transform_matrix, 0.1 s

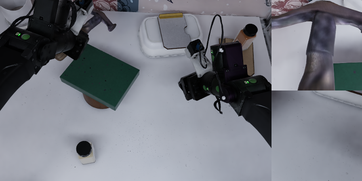R 369 -184 166, 54 28 -79, 46 -89 0, 65. L 451 144 248, 68 -19 -71, -47 -86 -22, 31. Camera -12 4 833, 45 -3 -89, 1 -100 4
right matrix: 0.705 0.459 0.541 0.369 0.366 -0.889 0.276 -0.184 0.608 0.004 -0.794 0.166; gripper: 0.065
left matrix: 0.562 -0.470 0.680 0.451 -0.482 -0.855 -0.192 0.144 0.672 -0.219 -0.707 0.248; gripper: 0.031

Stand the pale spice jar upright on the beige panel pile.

right matrix: 0.653 0.544 0.528 0.343 0.417 -0.839 0.349 -0.147 0.632 -0.008 -0.775 0.168; gripper: 0.066
left matrix: 0.563 -0.470 0.680 0.451 -0.481 -0.855 -0.192 0.144 0.672 -0.219 -0.708 0.248; gripper: 0.001
